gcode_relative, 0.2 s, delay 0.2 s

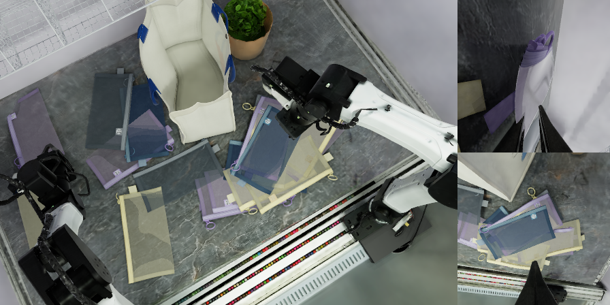R 287 -188 168, 18 3 -98, 18 -98 0, 0. L 569 359 27, 86 -5 -52, 51 -2 86, 20. Camera 102 87 1010, 22 -13 -97, -51 -86 0

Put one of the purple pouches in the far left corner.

T1 G91 G1 X-1.4 Y2.2 Z-0.5 A-0.1 B-0.7 C1.3 S0.0
T2 G91 G1 X-22.9 Y-6.3 Z15.2 A-0.1 B2.0 C-2.3 S20.9
